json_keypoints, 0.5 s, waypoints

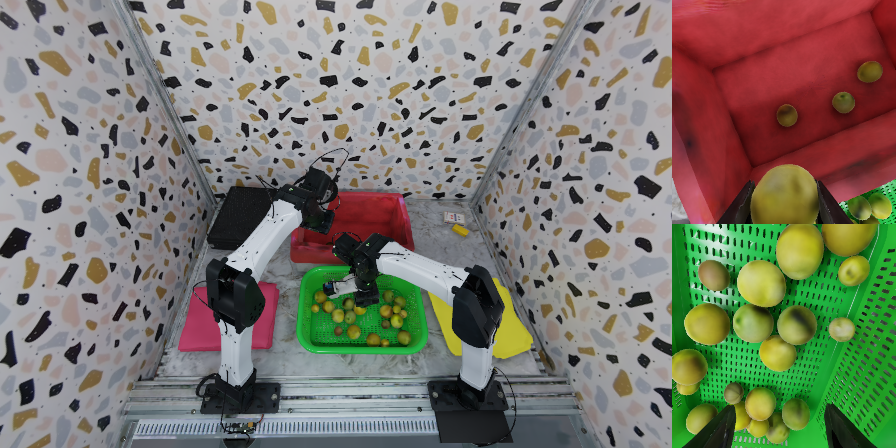R 249 -26 112, 1 1 -100, 99 15 1, 60. L 432 95 224, 43 -19 -88, -38 -92 2, 41. Camera -121 69 891, 64 -2 -77, -1 -100 2
{"right": {"points": [247.9, -27.5, 231.8, 209.2, -32.2, 111.4, 288.7, -20.4, 112.2]}, "left": {"points": [381.1, 118.3, 329.8, 420.6, 67.4, 224.2, 443.7, 123.4, 223.2]}}

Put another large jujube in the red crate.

{"right": {"points": [245.4, -28.1, 230.0, 204.9, -35.3, 110.2, 284.8, -23.4, 109.7]}, "left": {"points": [383.2, 117.3, 332.7, 425.5, 67.0, 228.4, 447.6, 119.1, 227.6]}}
